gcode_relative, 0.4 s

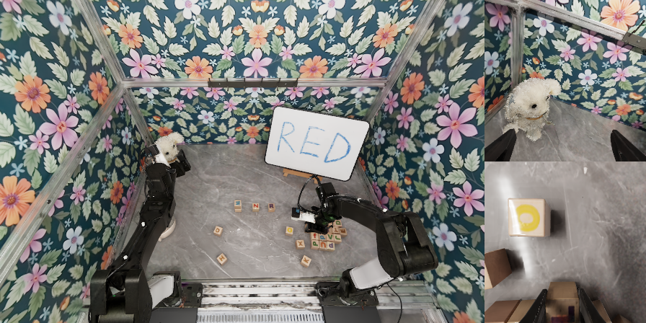R 241 -215 32, 5 31 -95, 98 -21 -2, 28. L 406 330 300, 98 14 -13, 17 -94 28, 93. Camera -122 63 907, 64 0 -77, -1 -100 0

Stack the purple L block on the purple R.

T1 G91 G1 X3.6 Y4.5 Z53.3 A0.1 B-0.3 C0.0 S16.4
